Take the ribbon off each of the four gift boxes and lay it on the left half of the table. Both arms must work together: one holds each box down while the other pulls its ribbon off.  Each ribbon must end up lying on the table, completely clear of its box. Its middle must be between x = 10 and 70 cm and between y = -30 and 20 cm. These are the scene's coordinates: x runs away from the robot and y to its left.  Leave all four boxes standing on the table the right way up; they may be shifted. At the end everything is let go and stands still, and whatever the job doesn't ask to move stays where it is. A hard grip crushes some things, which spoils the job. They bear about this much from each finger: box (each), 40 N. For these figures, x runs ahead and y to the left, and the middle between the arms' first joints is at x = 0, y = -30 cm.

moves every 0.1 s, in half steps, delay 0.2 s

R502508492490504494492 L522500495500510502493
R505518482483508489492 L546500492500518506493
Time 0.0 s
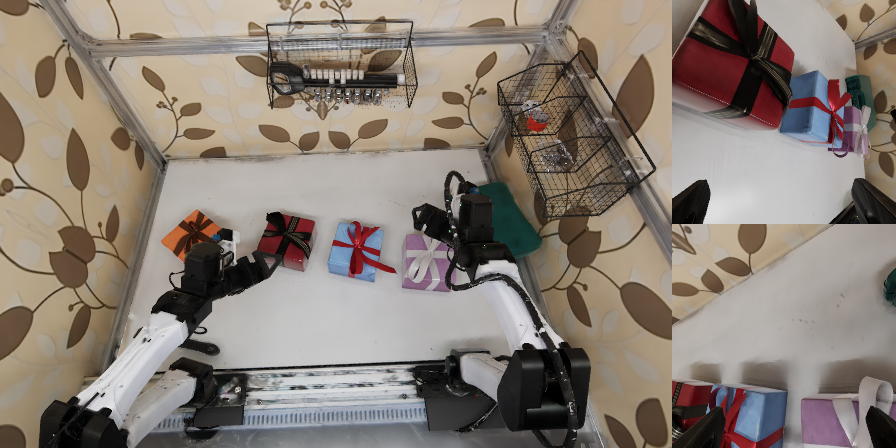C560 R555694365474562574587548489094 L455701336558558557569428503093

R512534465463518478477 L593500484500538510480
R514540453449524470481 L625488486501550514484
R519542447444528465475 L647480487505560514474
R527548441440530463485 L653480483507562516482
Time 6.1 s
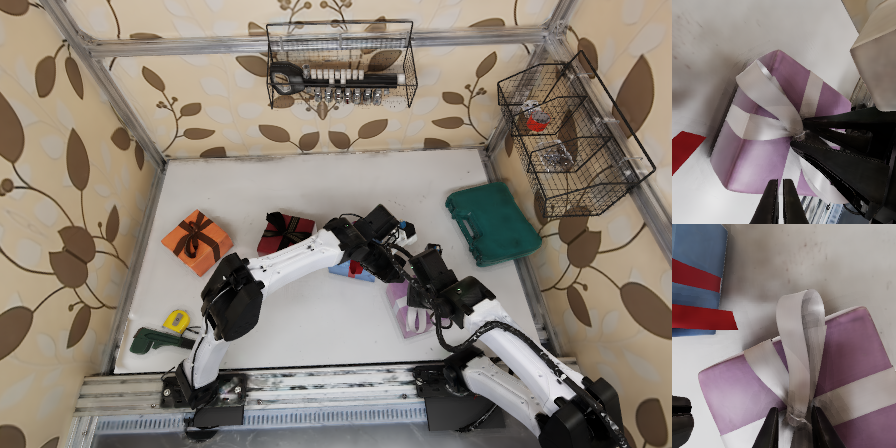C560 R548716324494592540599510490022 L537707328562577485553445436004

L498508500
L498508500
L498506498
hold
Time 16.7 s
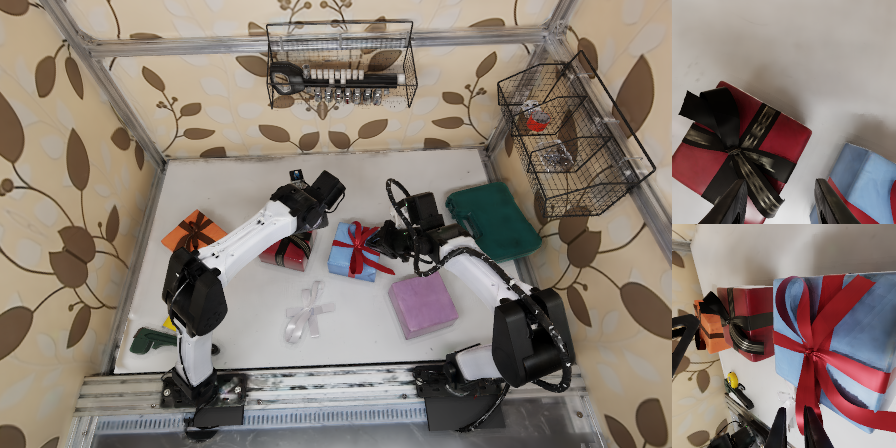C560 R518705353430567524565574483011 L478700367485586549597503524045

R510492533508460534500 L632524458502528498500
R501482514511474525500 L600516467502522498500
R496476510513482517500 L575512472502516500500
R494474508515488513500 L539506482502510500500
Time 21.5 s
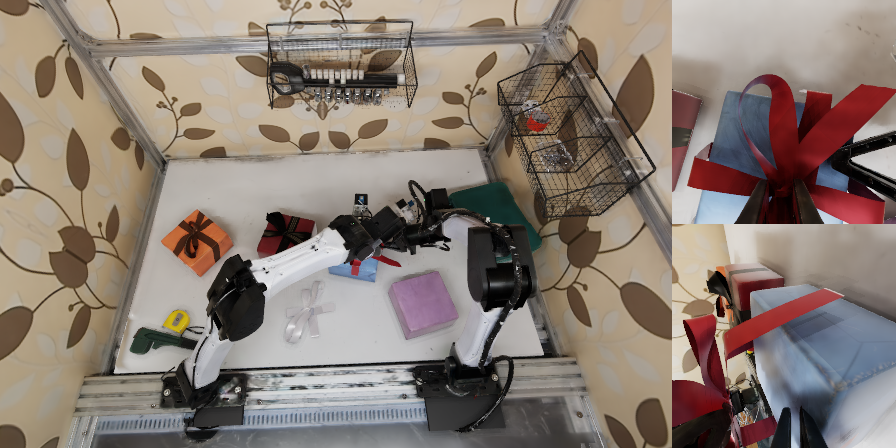C560 R522718360411546504546589494007 L511705358501584554600500497016

R504510500500502494500 L491478488492500508490
R504510500500502494500 L491504488492500508490
R504510500500502494500 L496512492494500506490
R504508500500502494500 L500506496
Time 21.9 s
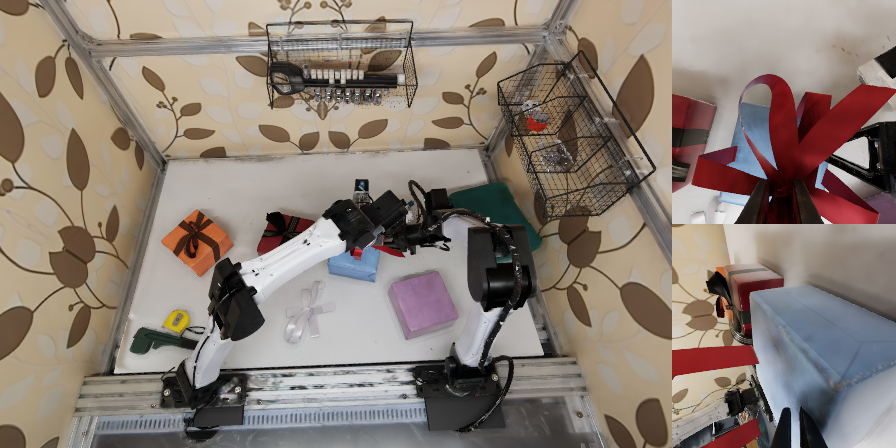C560 R522718360411546504546589494006 L510694357501584554600500497016

R504508500500502494500 L504502498
R504510500500502494500 L506500498
R504510500500500494500 L506500500
R504510500500500494500 L506498500
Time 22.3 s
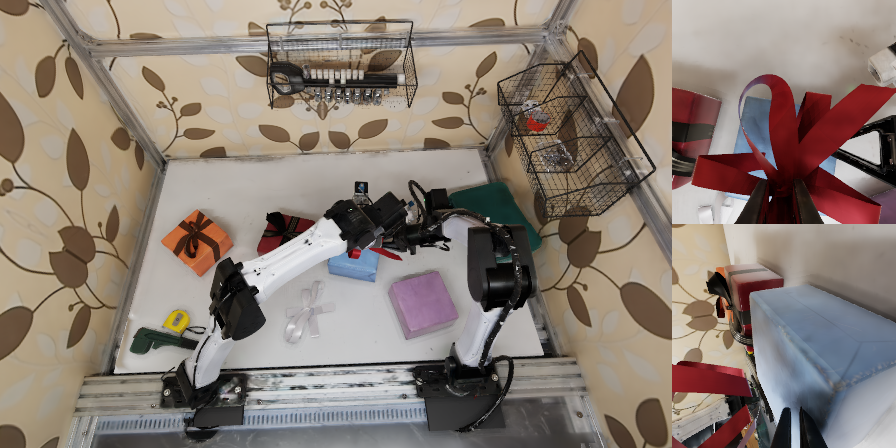C560 R522718360411546504546589494006 L509696356499585552600503497016

R504508500500500494500 L504496500
R504510500500500492500
R504510500500500494500
R504508500500500494500
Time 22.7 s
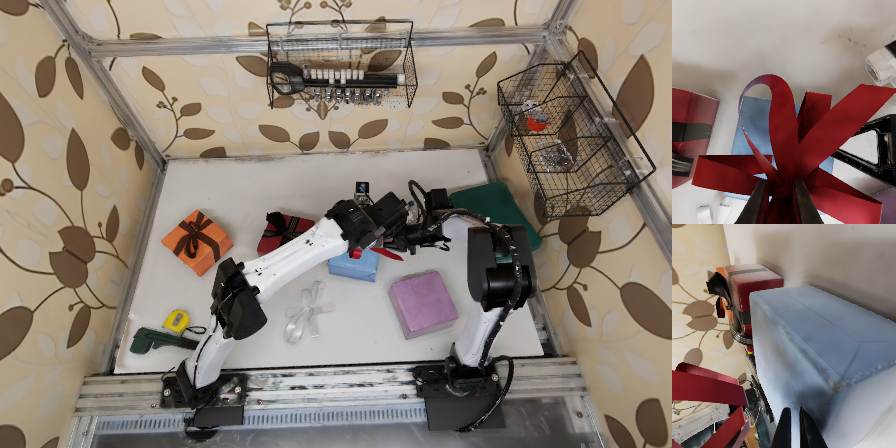C560 R522718360411546504546589494006 L510695356500586552600502497016

R504508500500500494500
R504508500500500494500
R504488500500500492500 L483496483500504500490
R504466500500500492500 L465492468500506500490
R492432504508496494500 L429478435500514500490
R480398507514490497500 L410444414504520492490
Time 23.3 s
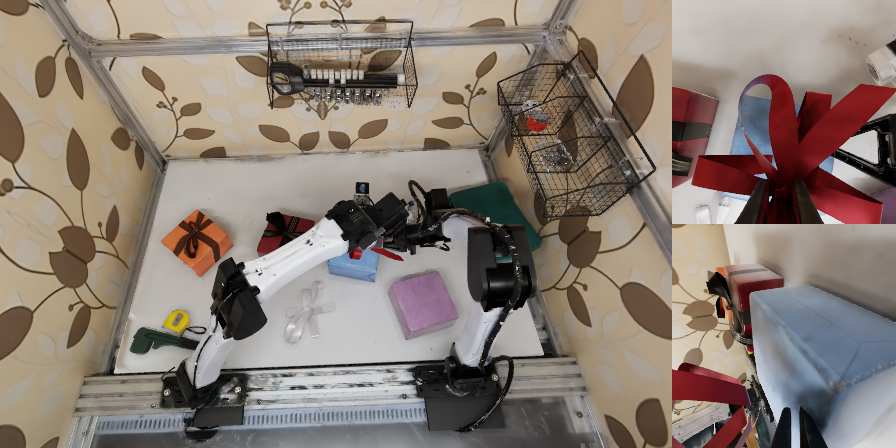C560 R522718360412547504546588493006 L509698355498586551600504497016

R443402515536474504500 L392426407509526486490
R409412520554456511500 L386428414511528484490
R385434519565444515500 L377452428511530488490
R381452522569438517500 L369478436506530492490
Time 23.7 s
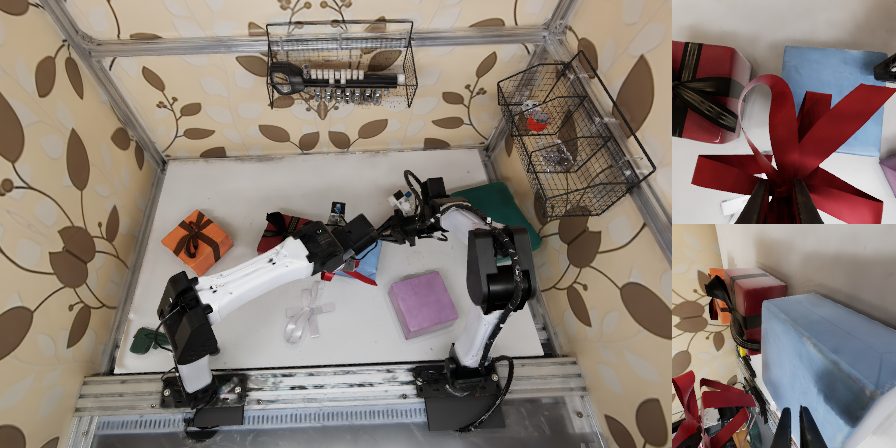C560 R519712363415553503553585501006 L492695340501588548599505489016

R383464528571438519500 L362508451504532494490
R384462532573438520500 L358526459504532494490
R382460530575436522500 L375562474506536496490
R383460528575436522500 L395588485506538496490
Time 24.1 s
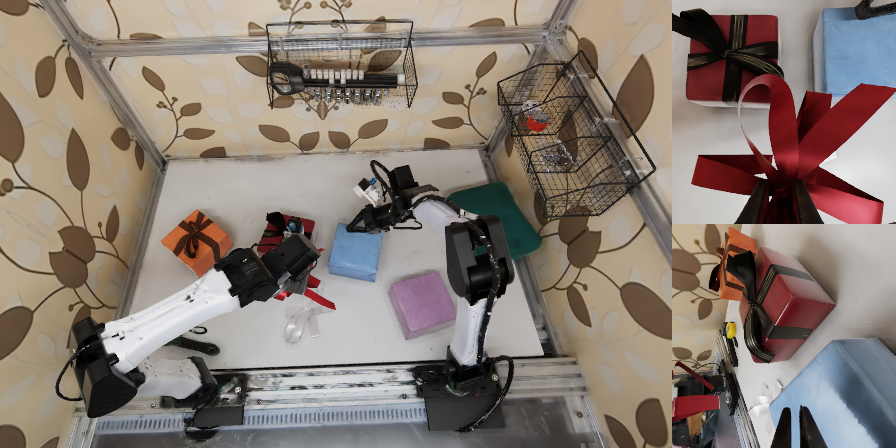C560 R501712367415552494546579540006 L468692328509587548597502477016

R395468517567440519500 L414610498506542496490
R407474510557444517500 L426618506508544494490
R432474501543454516500 L441606513512544491490
R448472496533462516500 L453596518516546491490
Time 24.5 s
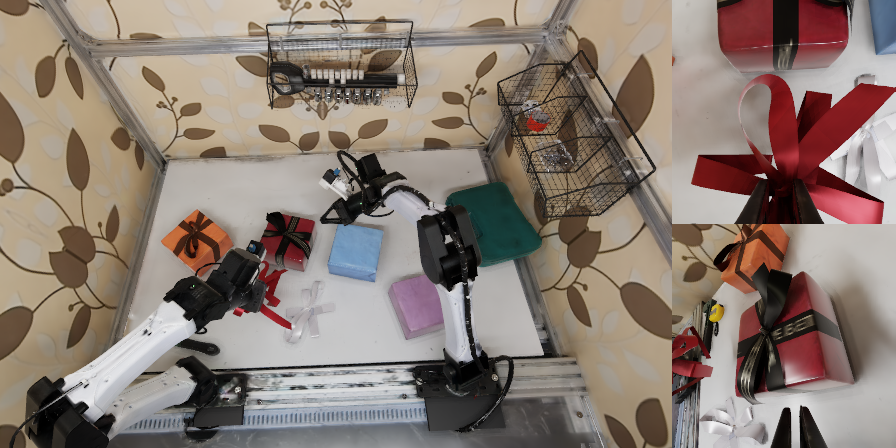C560 R483712374416553487526560576006 L445710323513589543595502468016

R471468487519474513500 L479576523521540489490
R483462485511482513500 L499566524522534491490
R487460483505486514500 L513552525522528493490
R487458485501488514500 L515542527522520493490
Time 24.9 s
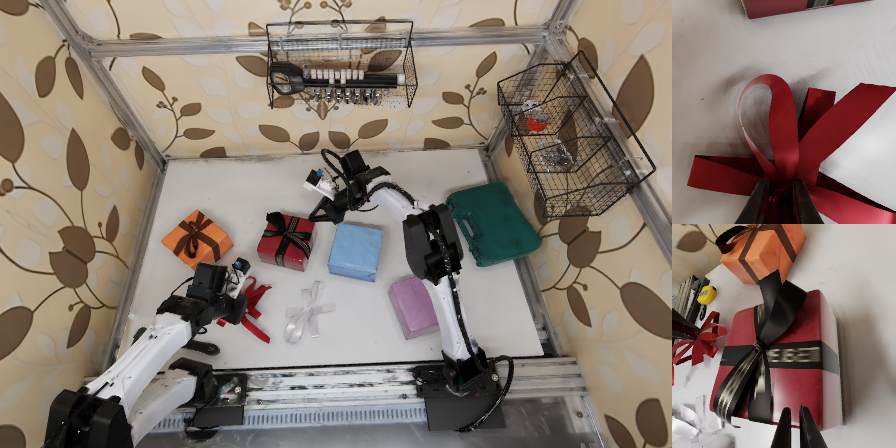C560 R477714376418555484514547587006 L433729321519591538591499458016

R487458485501490514500 L511518529522512493490
R487458485499490514500 L509500526520508493490
R487462485499492514500 L503498514514504497531
R487464485497492514500 L502498508510504496531
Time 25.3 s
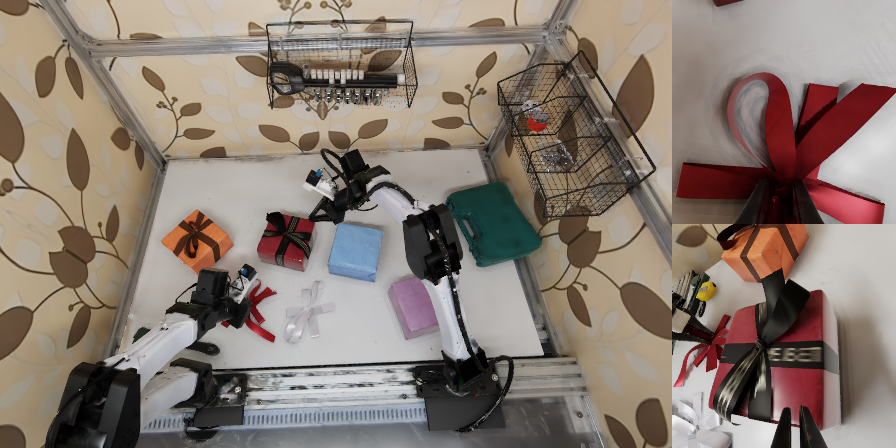C560 R477714376418555483512545588006 L435736323524588540587499450016

R491472488497494512500 L502498504508504496524
R494476494500496508500 L502500502506504498500
R498484498 L502500502506502498500
R500488500 L502496504506502498500
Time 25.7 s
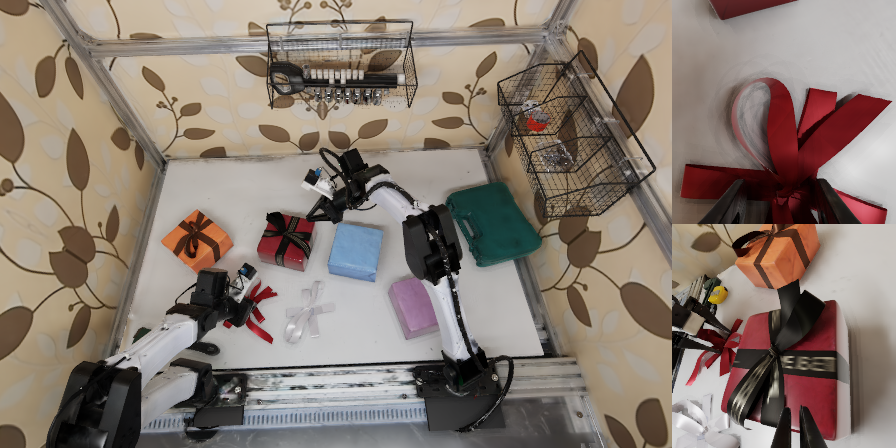C560 R475711375416551480507546588006 L435736324525587542586500450045

R500492500 L502496502
R502494502 L500496502
R502494502
R502494502
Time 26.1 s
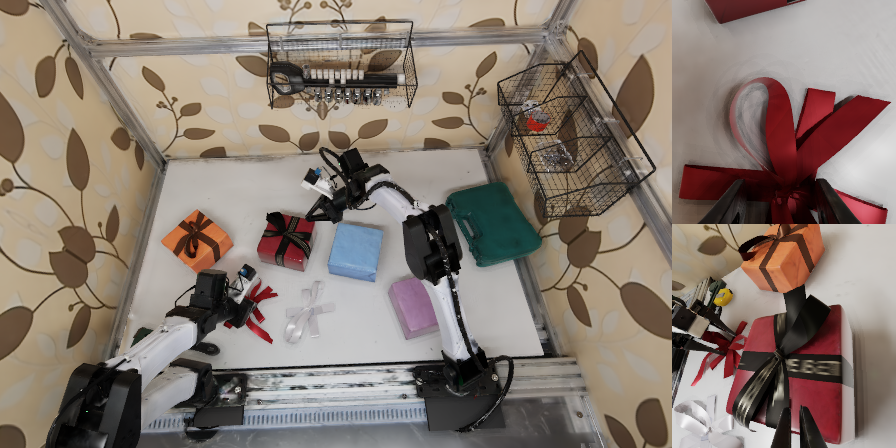C560 R475710374416550479506547588006 L435736324526586544586500449045

R502494502
R502494502
R502494502
R502494502
R502496502
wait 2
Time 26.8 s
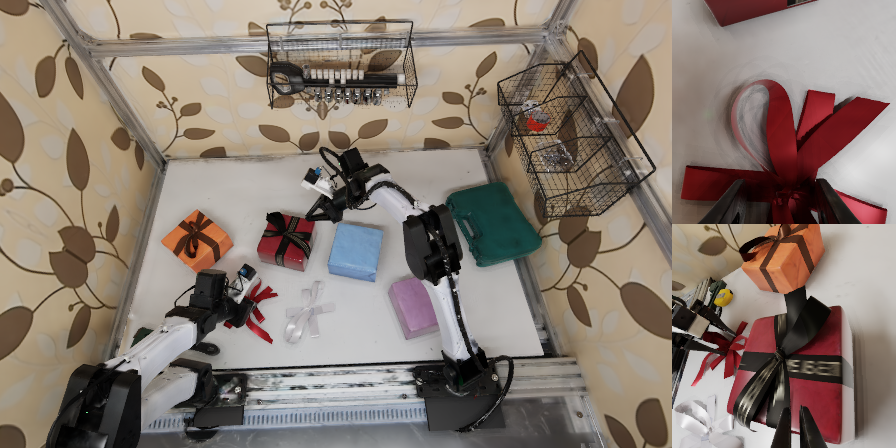C560 R475709374416550479506547588006 L435736325526586545586501449045

hold
hold
L500478500
L500454500
L504406506498496500500
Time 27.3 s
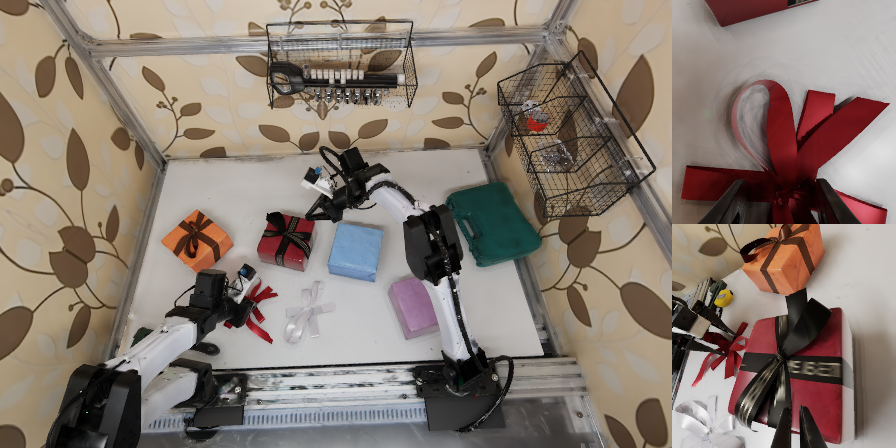C560 R475709374416550480506546588006 L435736325526586544586501449045

L507370514496492500500
L521378529486466497500
L530406535474440495500
L538446548464420492500
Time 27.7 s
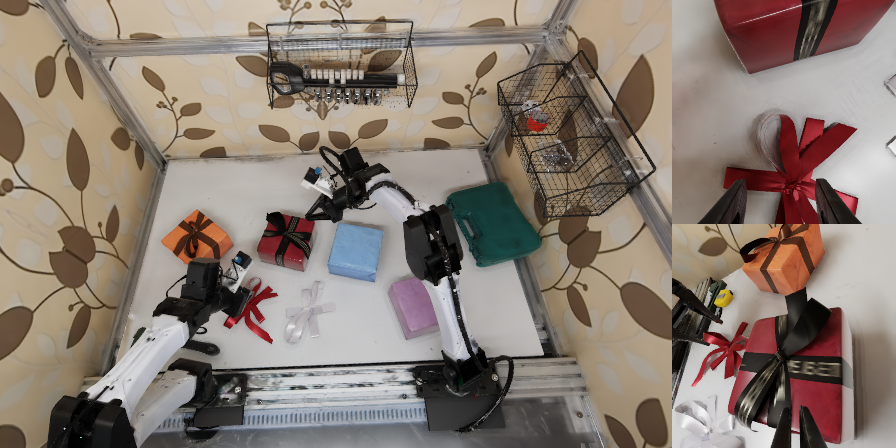C560 R475709375416550480506546588006 L436719329527583550587502451045

L531462564464404492500
L532478580468396492500
L536480592476392491500
L541492598476392493500
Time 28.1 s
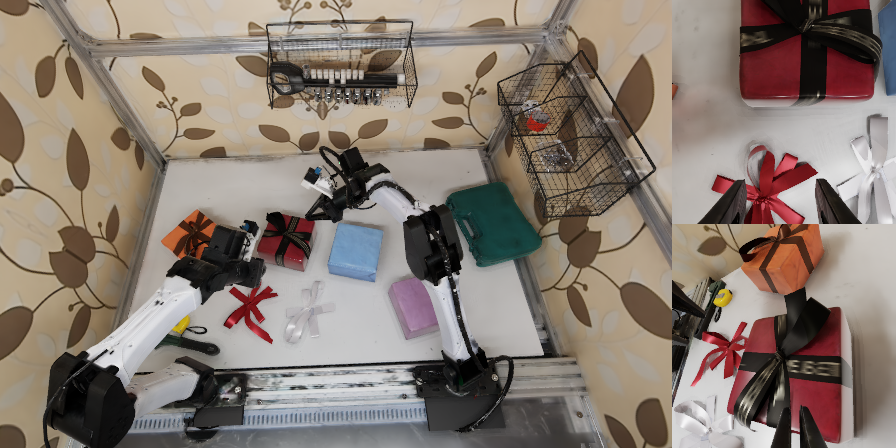C560 R475709375416550480506546589006 L446708339516589543597492479045

L541500596476394493500
L540502584478402495500
L533504570480410497500
L520506541482428501500
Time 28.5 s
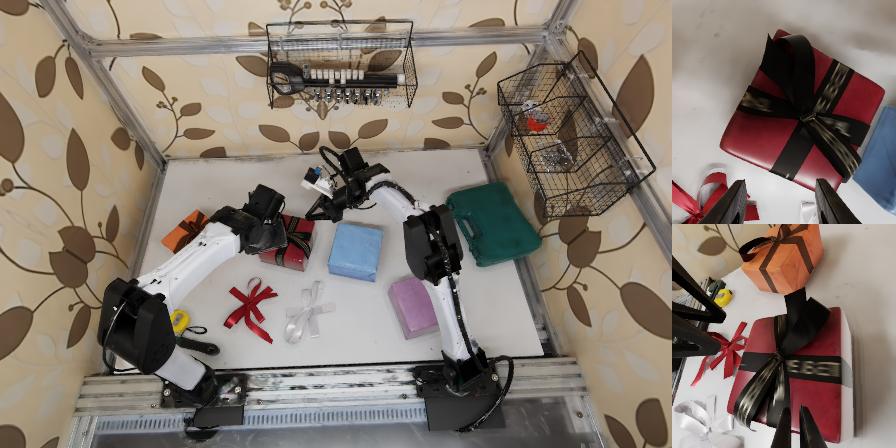C560 R475709375416550480506546589006 L456706358502593537595486528045

L511508523484444503500
L498510498486462507500
L493510488490478510500
L491510484492488510500
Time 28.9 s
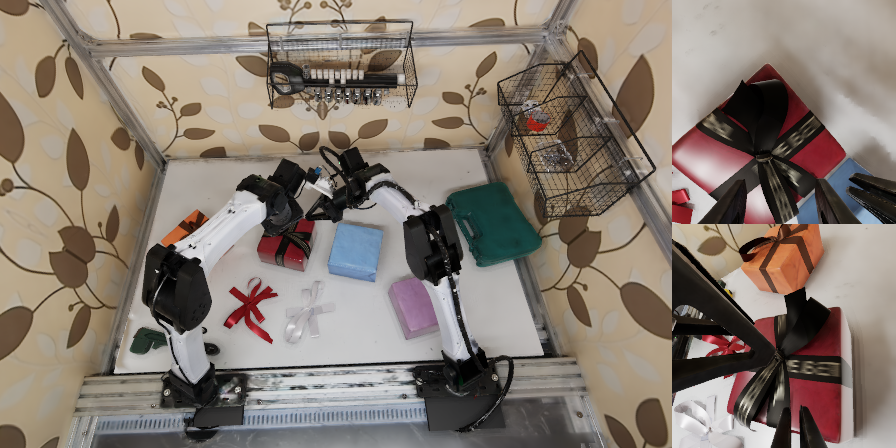C560 R475709375416550480506546589006 L462705370496595531580484558045

L493510488494492510500
L494508492496496510500
L496508494498496510500
L496508496498498508500
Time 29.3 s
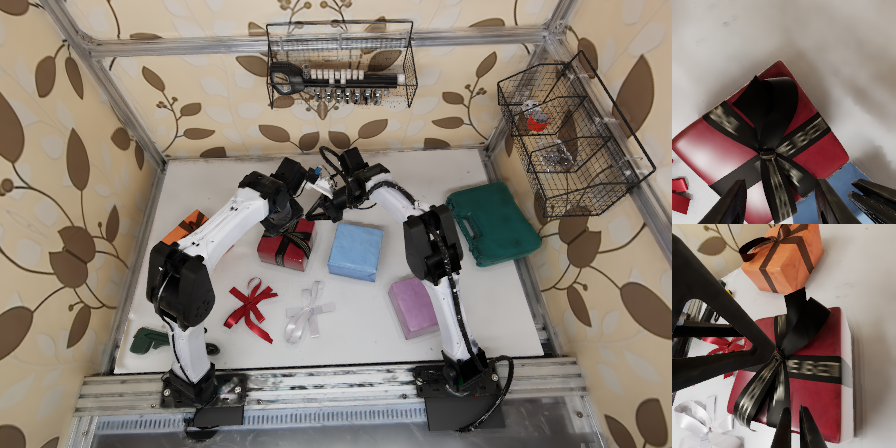C560 R475709375416550480506546589006 L461705369494596528576486563045

L498506496498498506500
hold
hold
hold
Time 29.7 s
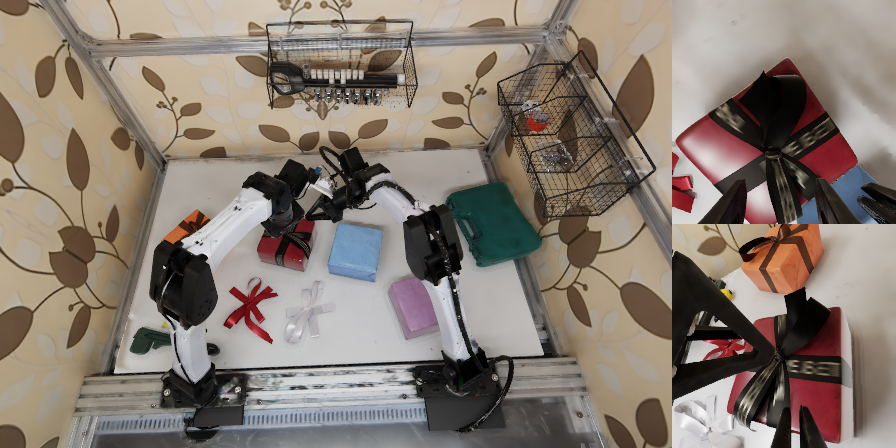C560 R475709375416550480506546589006 L461707368491596527576490564045

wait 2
R496514498500498500500 L500516498
R494528498500494500500 L500530496
R492546496500492500500 L498552494502500500500
R492564496498492500500 L498566494
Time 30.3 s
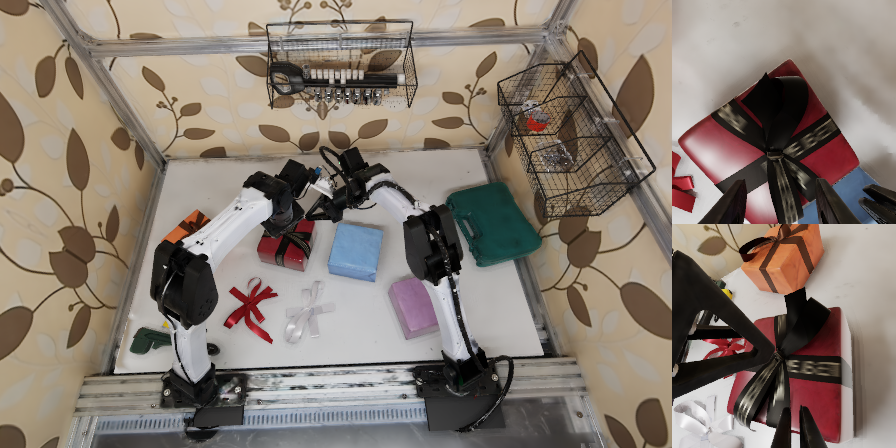C560 R475709375416550480506546589006 L460707367490596526576490565045

R492576496496494500500 L502562500
R492580496494494500500 L506552508506498496500
R492570496494496502500 L506538510508498496500
R492560494494496502500 L504534508506500498500
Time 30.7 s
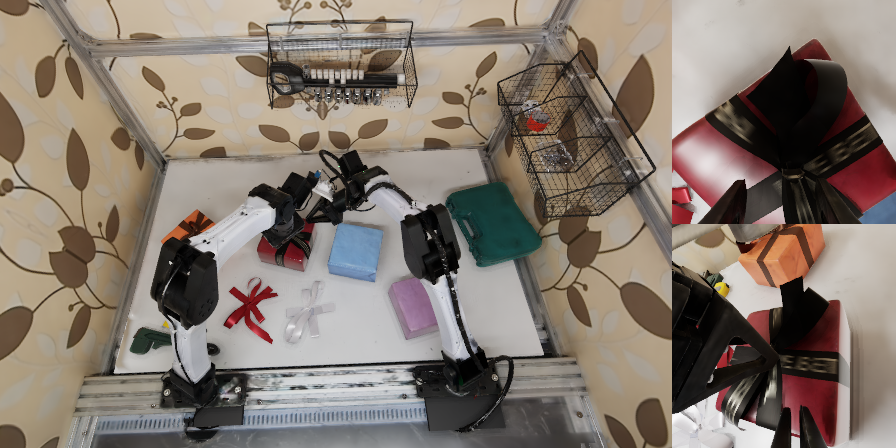C560 R475714375416550479504544590006 L459717365488596524576493565045

R492546494494496502500 L502526504
R492538494494496502500 L502522504
R494536492494498502500 L502518504502500496460
R494536492494498502500 L502516504500500496460
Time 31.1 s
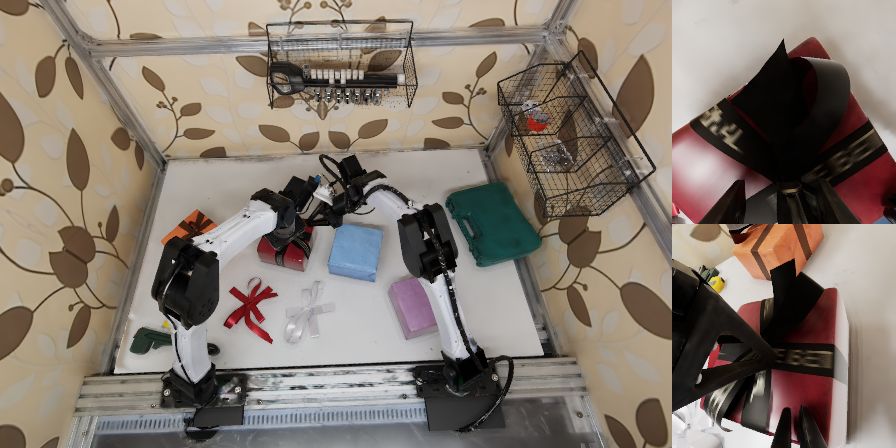C560 R475718375416550478503544590006 L460719366488596526576492565045

R494536492492498500500 L502518500498500496474
R496536492492498498500 L498522490494500498483
R496534492492498498500 L498522490494500498483
R498532492492498498500 L499522488494502498483
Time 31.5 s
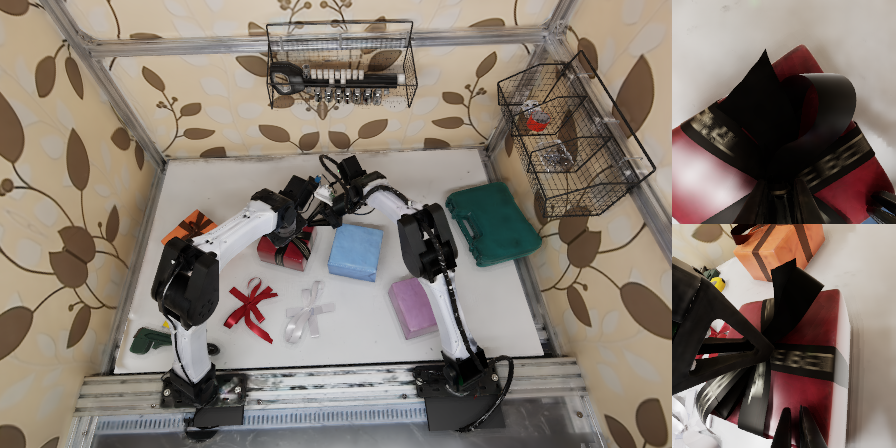C560 R475718375416549478502543590006 L461718368489595530576489565018

R500530494494500494500 L501502488492502498490
R500530494494500492500 L501480488492502498490
R500530494494500492500 L500446490494500498490
R502530494494502492500 L502412494
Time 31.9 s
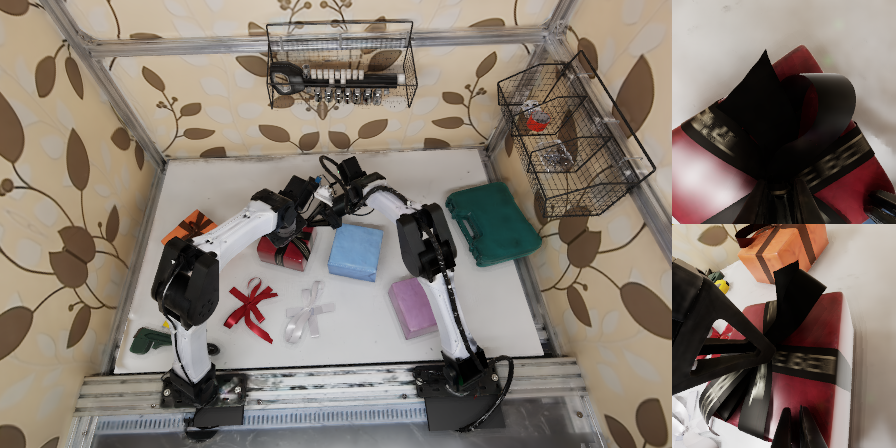C560 R474718375415547477500544590006 L460718368488595530575489565018

R502530496496502490500 L504386496
R504530498498502490500 L502372500
R508528498496504490500 L496398490
R508528498496504490500 L491424482494502502490
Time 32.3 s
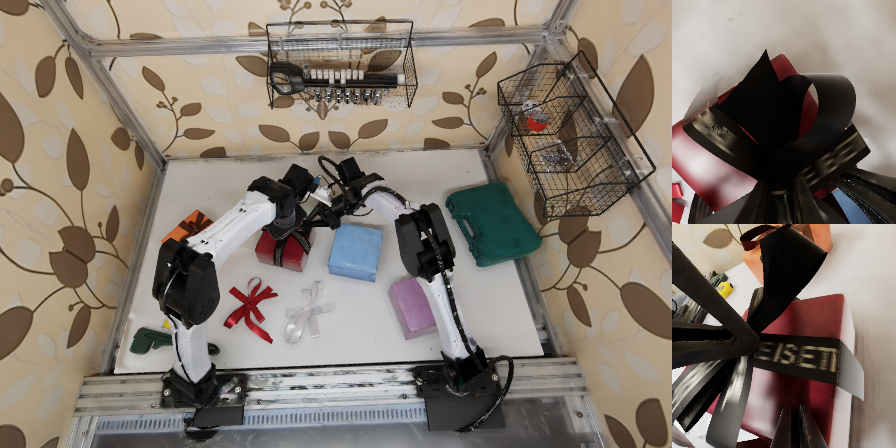C560 R473718374414545476498544590006 L462708369490595529575488565018

R508528498496504490500 L489458479492502504490
R508528498496504490500 L491478484494502504490
R508528498496504490500 L495492488
R508528498497504488500 L496494494
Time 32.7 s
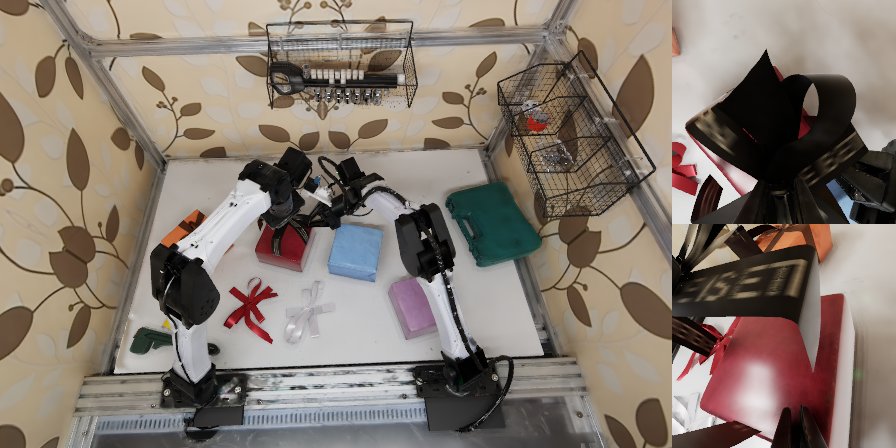C560 R473718374414545476498544590006 L462696368490595529575488565018

R508528498497504488500 L498492498
R508528498497504488500 L498492500
R508528498496504490500 L500492500
R508528498496504490500 L502490502
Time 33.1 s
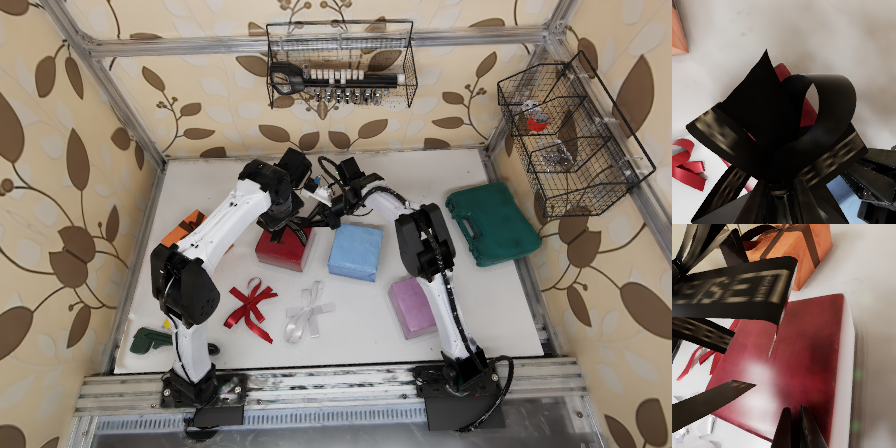C560 R473718374414545476498544590006 L461697367489596527575490565018

R508528498496504490500 L502492502
R508528498496504490500 L502494502
R508528498496504490500
R508528498497504488500
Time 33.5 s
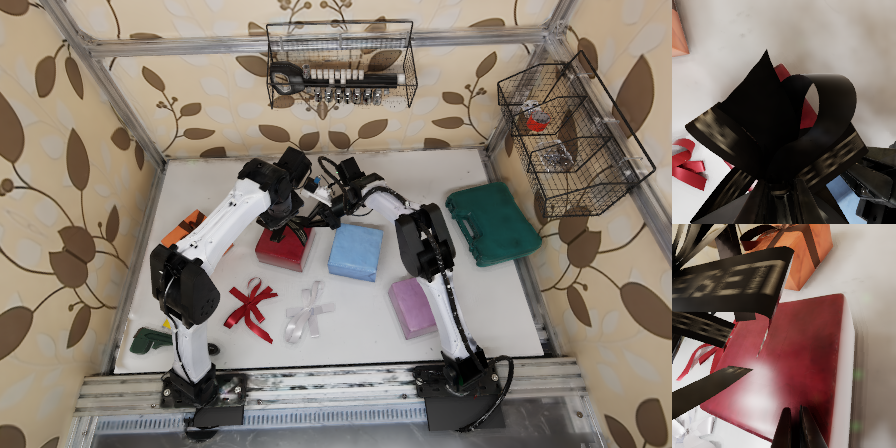C560 R473718374414545476498544590006 L461696367489596527575490565018

R508528496497504488500
R508504498497504488500 L480492503
R508480498496504490500 L460488506
R496438496490510492500 L417478516
R486398495486516495500 L379466522500496498490
R454384490470534503500 L360462541
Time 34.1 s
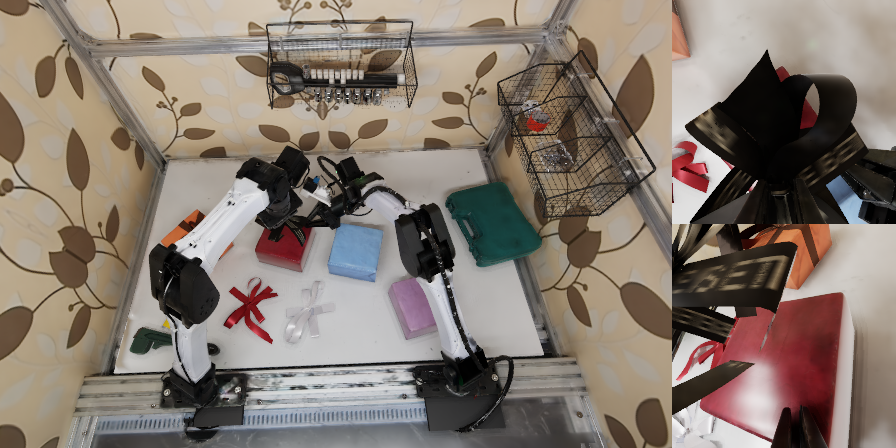C560 R473718374415547476499545589006 L459696368489596527576491564017

R425370484461552512500 L361466555
R397368483457564522500 L384494577504504498490
R382364496459572530500 L402530591502506500490
R375368514460580536500 L434592589496508500490
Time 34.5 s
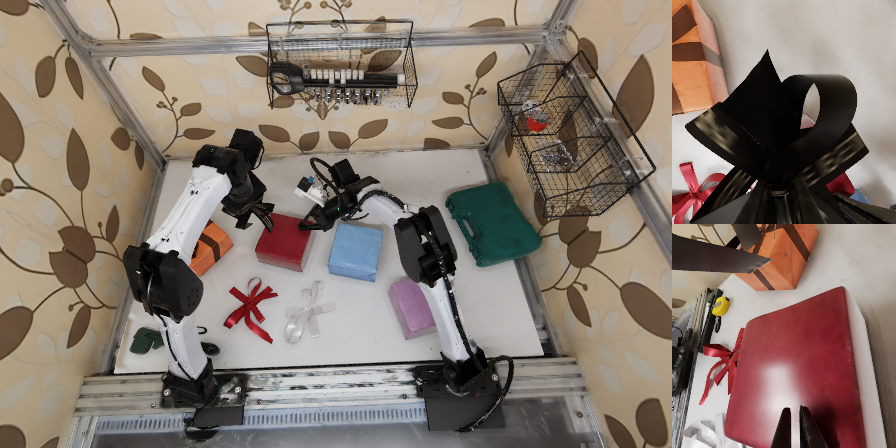C560 R468716369416550480518562577006 L436690376488596527572489569017

R379374522460584538500 L458626586496506500490
R381376524458586540500 L476636583
R383376524460588542500 L482638583504504498490
R387388523458588544500 L482630577506502498490
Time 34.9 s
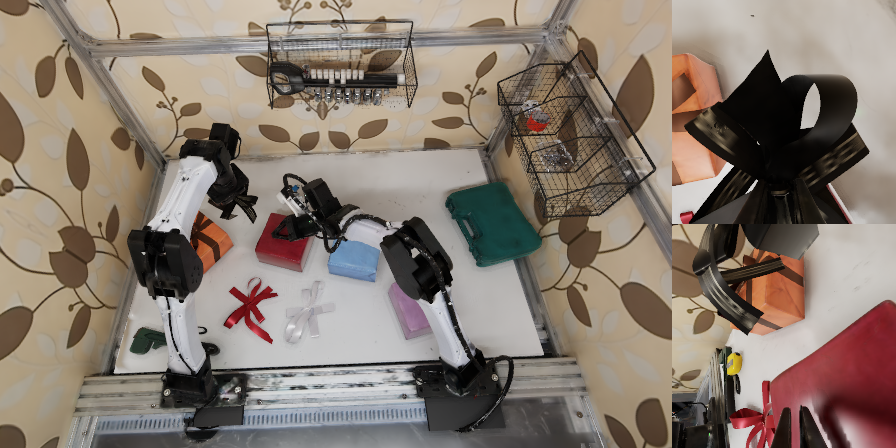C560 R449715364412547500541578548006 L424703388488596524573492568017

R391410521456588542500 L479620569508498498490
R401428525458582540500 L484602549508498498490
R415440528460578536500 L488590535508498498490
R440438531468564533500 L491576524508498498490
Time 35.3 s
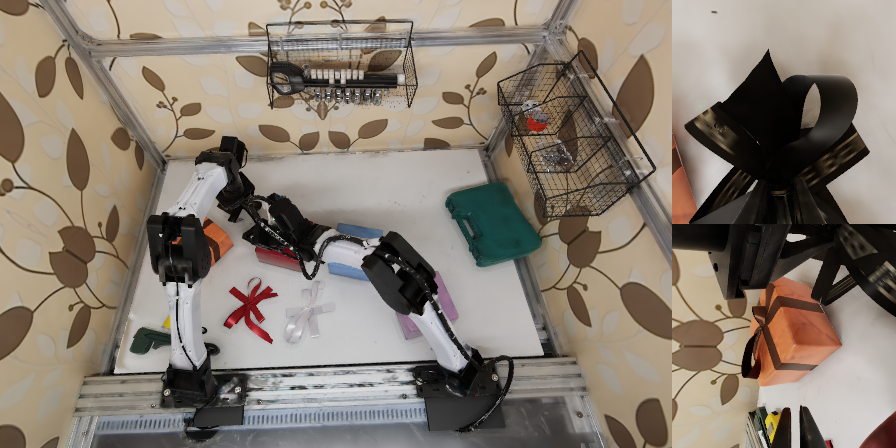C560 R431711361413543525547588511006 L422724398488597523574493567017

R458436532476552531500 L493568518506498498490
R480434531487536525500 L493546514
R493434528495524522500 L491530512
R497436522499512518500 L492520508504498498529
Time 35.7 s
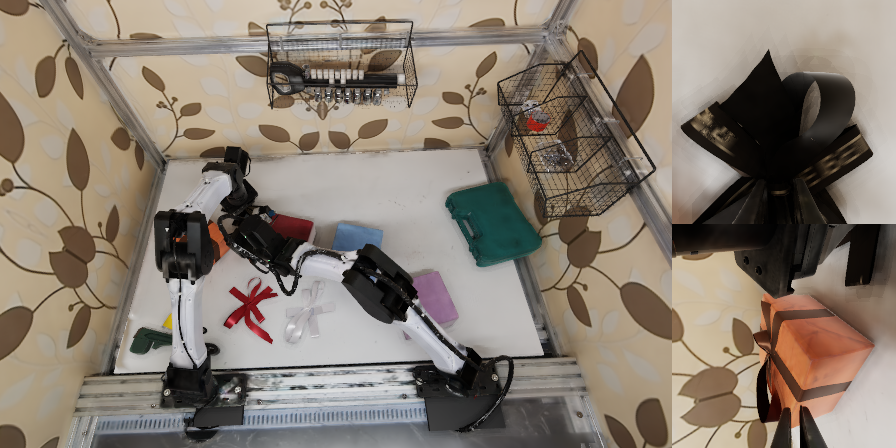C560 R420713361420543542540590484006 L422734400489596525574491567017

R493432516503506518500 L492518504502498498529
R491430512505504518500 L490518500500498500524
R489430512505502518500 L490516500
R491434512507502516500 L492514498
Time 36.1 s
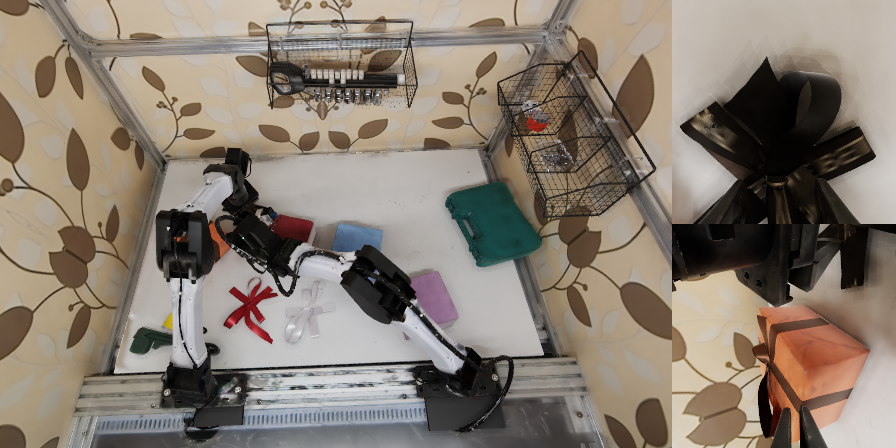C560 R421713363423544546538590478006 L422735401489596527574490567045

R492440510507500514500 L494512498
R496450506506500510500 L498508498
R498460504504500508500 L498506498
R500468504504500506500 L500508498
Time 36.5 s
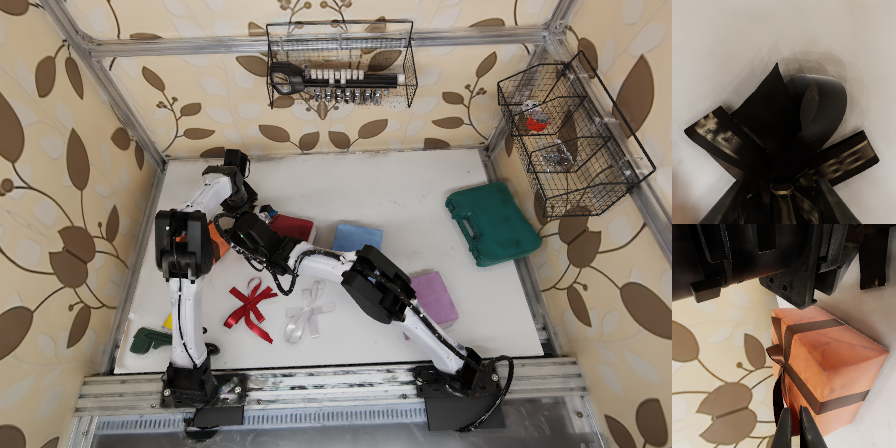C560 R420710364422540548534592479006 L421736401489596527573490568045

R502470502504500504500 L500506498
R500474500 L500506498
R500480500 L498506498
R500492500 L500506498
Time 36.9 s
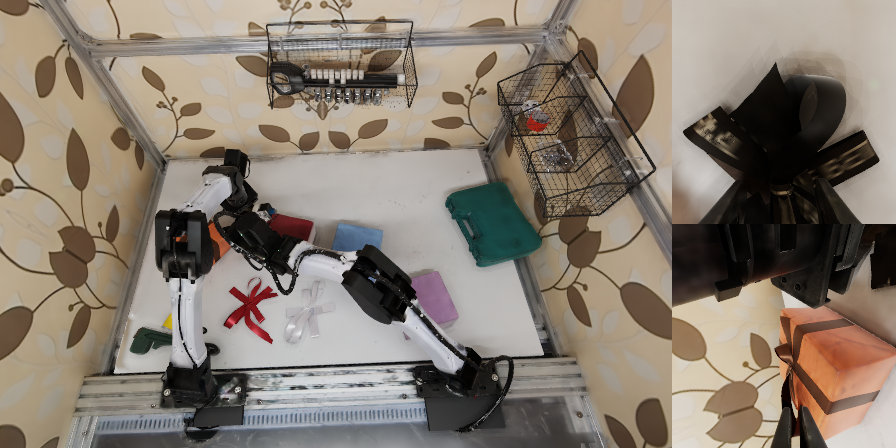C560 R419707364421538548532592480006 L421736402489596527573489567045

L500506498
R500508500 L498504498
R502508500 L500504498
R502508500 L498504498
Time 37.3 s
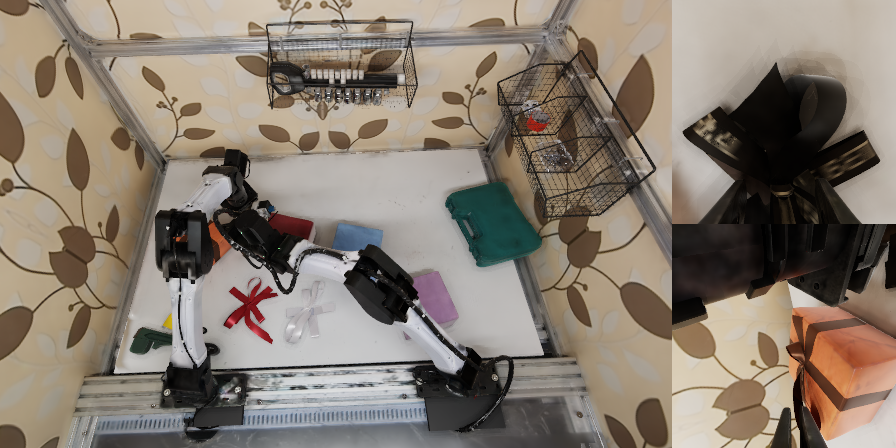C560 R419704364420536548531593481006 L421736402489596527573489567045

R500508498 L500504498
R500508498 L500504498
R500508498 L500504498
R502508500 L500504498
R502508500 L500504498
R502506500 L500504498
R500506498 L500504498
R500506498
R502506500 L500504496
R502506500 L500502496
R500506500 L500502496
R500506500
R502506500
R500506500 L500502496
R500506500
R500506500 L500502496
R500504500 L500502496
R500504500 L500502496
L500502496
L500502496
R481514511 L500478496
R461526522 L500452496
R449536530 L494400496500504500500
R451562528 L488348497504506500500
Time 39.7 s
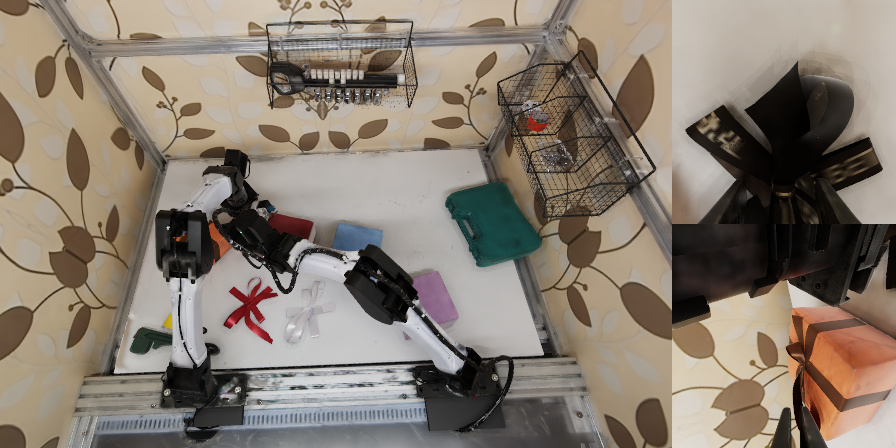C560 R418703365420536549530593481006 L421736402488596527573490568045

R473570515494500492500 L458314494512522507500
R490558506494500492500 L431298483517534511500
R500540500494500494500 L406304453521548515500
R498526500 L395306441527556517500
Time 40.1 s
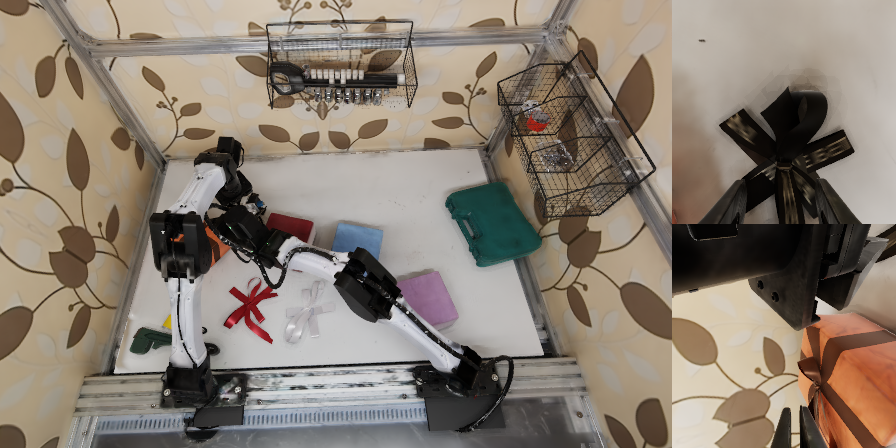C560 R411706369420534549529594482006 L417724402488596526576493564045

R498524502 L408360405529562519500
R498524500 L425412388533564522500
R498522500 L463466388531564522500
R498522500 L490484415537560520500
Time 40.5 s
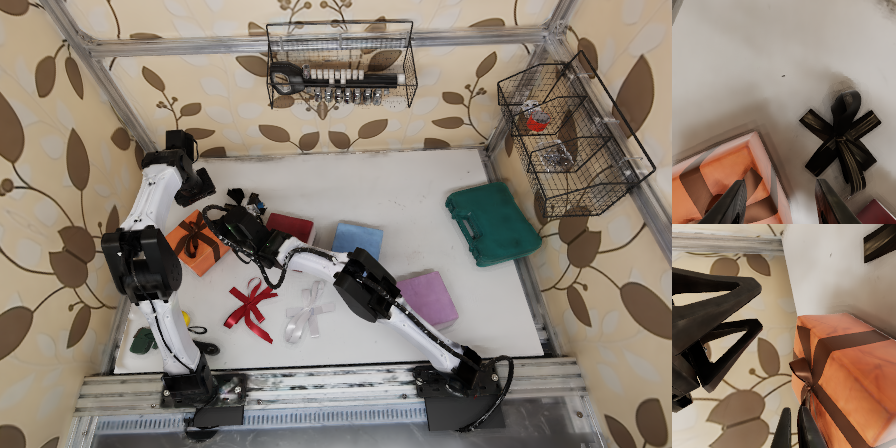C560 R411707369420535549530594482006 L399706387488594532588496547045

R500514500 L504476460541550518500
R500504500 L509468486541540514500
R500496500 L503448518540528510500
R500494500 L501440530536518508500
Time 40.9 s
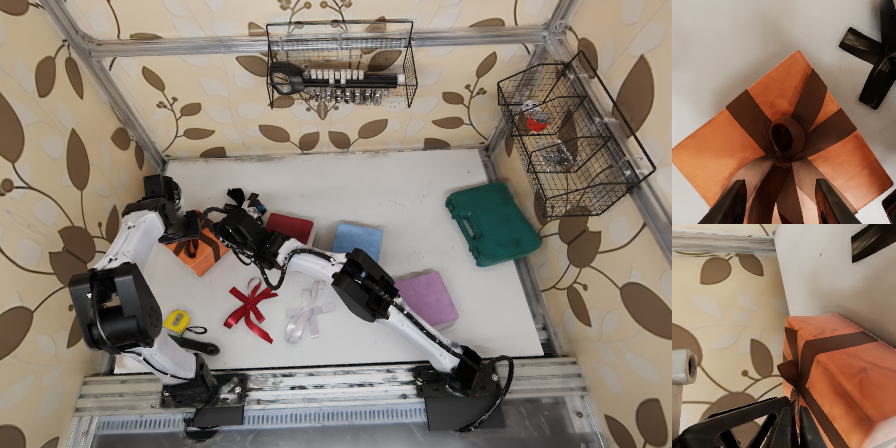C560 R411711369421537548532593481006 L395713365491593536597500524045

R500494500 L502436532530512505500
R500494500 L505440526526508503500
R500494500 L505444518522506503500
R500494500 L503444518522504503500
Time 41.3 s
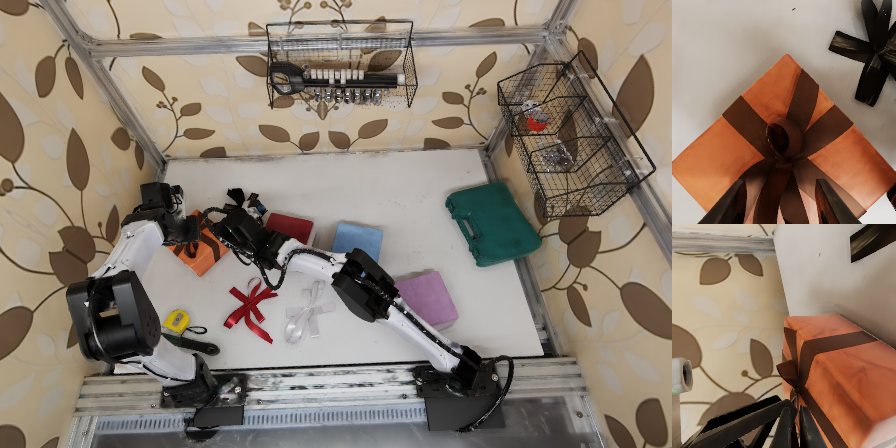C560 R411711369421537548531593480006 L395713366492590542599501516045

R500494500 L503450514520502503500
R500494500 L504466510514502501500
R500494500 L502486504
R500496500
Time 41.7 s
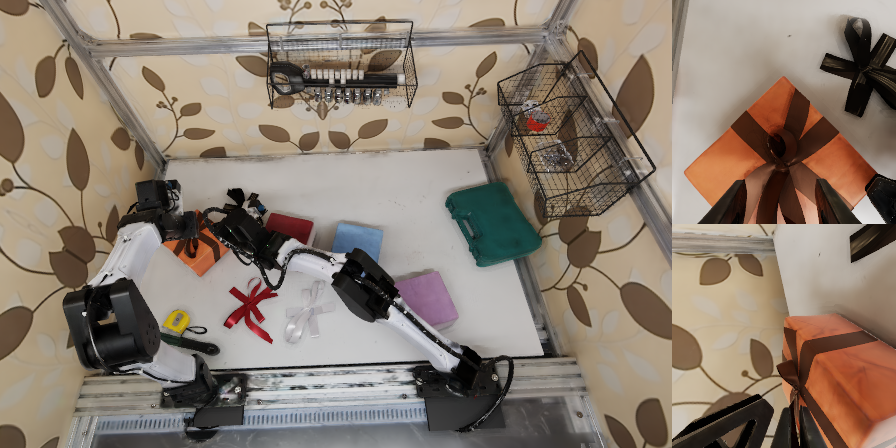C560 R411711369421537548531593480006 L395707368492586550599501515045

R500496500 L502506498
R500496500 L500506498
R500494500 L500504498
R500496500 L500504500
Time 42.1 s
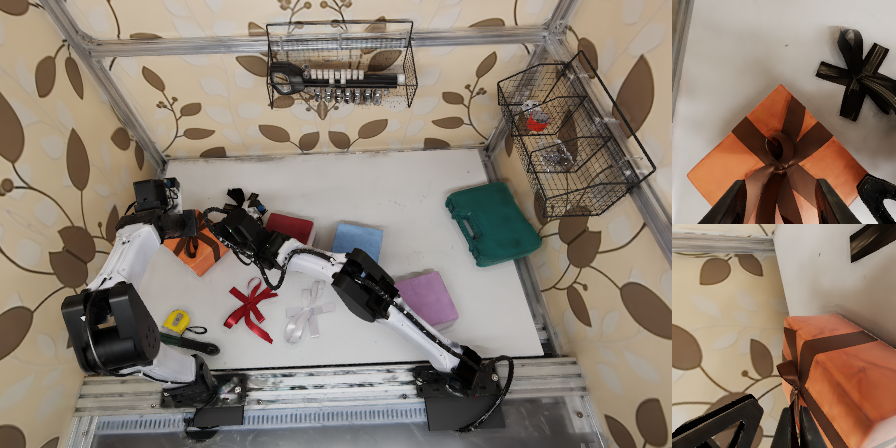C560 R411711369421537548531593480006 L396706368492585552599501514045

R500496500
R500496500
R500496500
R500496500
R500496500
R500496502
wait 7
R502512498500498500500 L498514498500498500500
R504526498 L498530496498496502500
R506548496500496498500 L498550496
R508570496 L498564496
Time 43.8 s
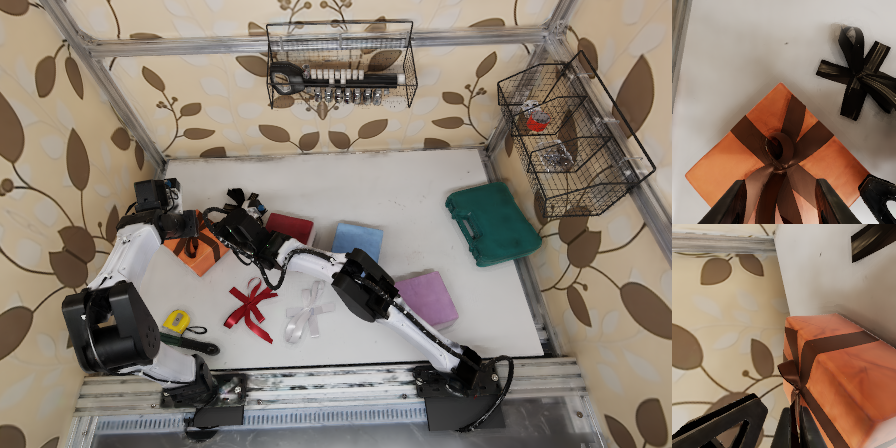C560 R411711369420536548531593481006 L396707368492585551599501514045

R508574498 L498562500
R506578500 L498552506504496500500
R504578500 L498532510508496502500
R506582498500498494500 L495520512508496502500
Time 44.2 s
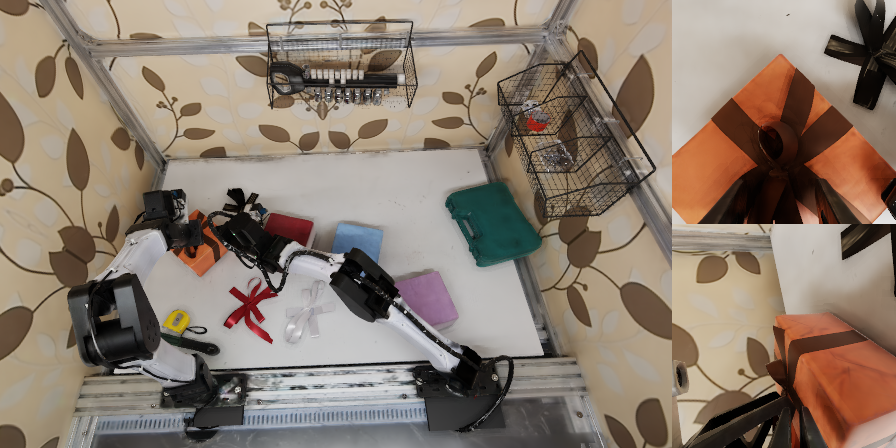C560 R411714369419535548529594481006 L396717366492587548599501515045

R506574498498498492500 L498520504
R506564498498498492500 L498520498
R506558498498498490500 L500518494496498500460
R506558498498498490500 L500514492496498500460
